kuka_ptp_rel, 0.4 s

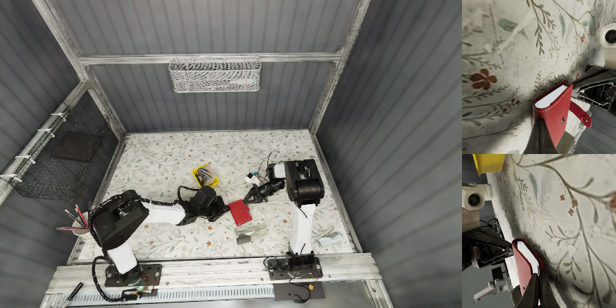R joints 4 120 64 -51 -58 -20, 280 -141 16, -22 83 -50, 12 -49 -86, 0. L joints -52 104 44 17 10 -80, 244 -55 24, 30 -68 -67, 26 -62 74, 0. Camera -137 -67 886, 63 -1 -78, -4 -100 -1

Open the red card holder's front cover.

R: PTP_REL {A1 -0.01, A2 0.00, A3 0.00, A4 0.17, A5 0.03, A6 -0.03}
L: PTP_REL {A1 -0.02, A2 0.13, A3 0.20, A4 -0.07, A5 -0.01, A6 -0.03}
